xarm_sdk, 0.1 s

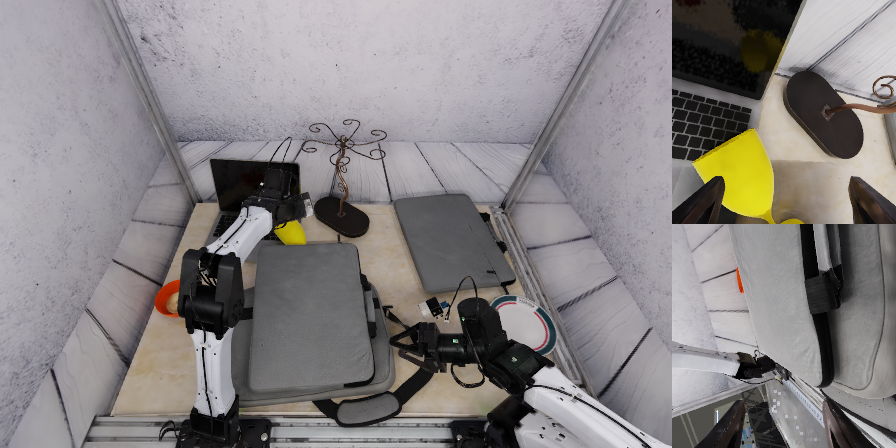R 151 -84 154, 18 87 -46, -11 -44 -89, 53. L 559 181 166, 68 -20 -70, 9 -93 35, 86. Camera -128 63 876, 66 0 -75, 0 -100 1
right.set_servo_cartesian([151.4, -83.9, 153.6, -117.1, 1.0, -12.2])
right.set_gripper_position(495)
left.set_servo_cartesian([558.7, 181.0, 165.7, 153.5, -38.2, 22.5])
left.set_gripper_position(806)

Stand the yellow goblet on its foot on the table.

right.set_servo_cartesian([151.5, -84.0, 153.4, -117.1, 1.0, -12.2])
left.set_servo_cartesian([543.5, 199.9, 140.2, 152.5, -21.2, 27.0])
left.set_gripper_position(814)
